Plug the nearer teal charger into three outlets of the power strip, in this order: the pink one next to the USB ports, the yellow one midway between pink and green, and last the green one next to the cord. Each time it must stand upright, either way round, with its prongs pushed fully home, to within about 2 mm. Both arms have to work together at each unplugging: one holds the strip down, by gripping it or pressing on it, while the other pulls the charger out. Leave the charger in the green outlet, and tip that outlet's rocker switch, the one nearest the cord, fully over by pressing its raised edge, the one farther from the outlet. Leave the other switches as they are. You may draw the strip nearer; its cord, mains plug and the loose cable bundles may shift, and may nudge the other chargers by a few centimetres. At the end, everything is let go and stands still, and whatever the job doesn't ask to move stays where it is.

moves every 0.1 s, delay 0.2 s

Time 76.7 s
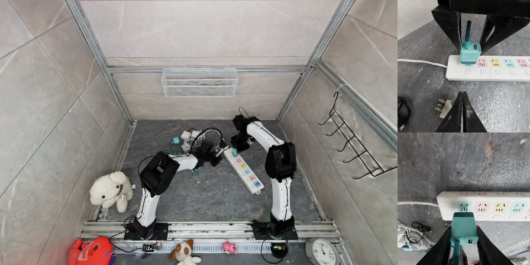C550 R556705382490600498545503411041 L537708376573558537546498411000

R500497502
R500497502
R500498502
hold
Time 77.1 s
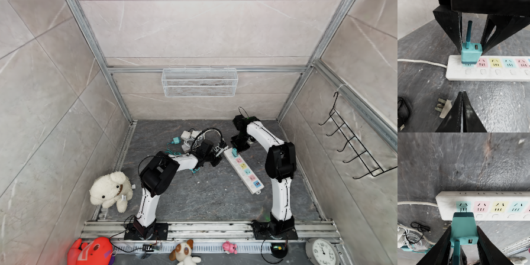C550 R556705381491600498545502411041 L537708376573558537546498411000

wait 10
R500500500499500500490
R500501500
R500503499
R500505498
R501508497497500499490
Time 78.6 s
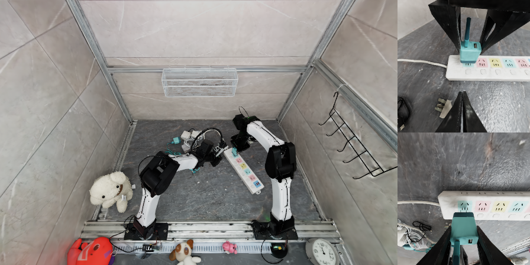C550 R556704382490600499545503411041 L537708376573558537546498411000

R501511497496500499490
R501513497496500499490
R501516496495500499490
R502523496495500499490
R502529495495500499490
R503531494494500498490
R503530493493500498490
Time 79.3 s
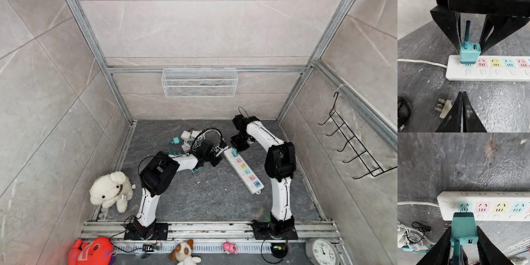C550 R556705382491600498545503411041 L537708376573558537546498411000

R504533491492500497490
R505536490491500497490
R505537489491500497490
R505537489491500497490
R503528493494500498490
R500519497497500500490
R500519497496500500490
R501519497496500500490
R501519497496500500490
R501519497496500500490
R501519497496500500490
R500519497496500500490
R501519497496500499490
R501519497496500500490
R500519497496500500490
R500519497496500500490
R501519497496500500490
R501519497496500500490
R501519497496500499490
R500501499501500501490
R500482502505500502490
R500475502507500502490
R500468502508500503490
R500472502508500502490
R500480501505500502490
